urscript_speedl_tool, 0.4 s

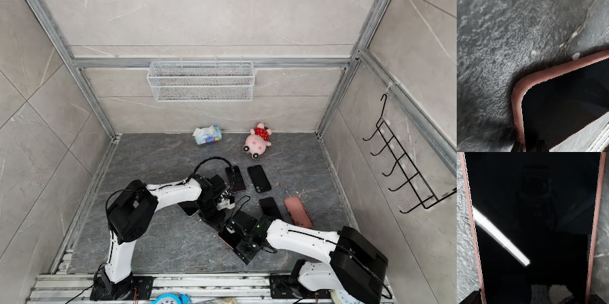R 75 864 244, -12 99 9, 67 2 74, 72. L -35 865 316, 34 86 -38, 64 -51 -57, 12. Camera 888, 0 77 64, 100 0 0

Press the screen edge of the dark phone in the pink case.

speedl(in_tool([0.000, 0.000, 0.000, 0.00, 0.00, 0.00]), a=5) # right
rq_move(55) # right
speedl(in_tool([-0.006, 0.001, 0.003, 0.00, 0.00, 0.00]), a=5) # left
rq_move(224) # left
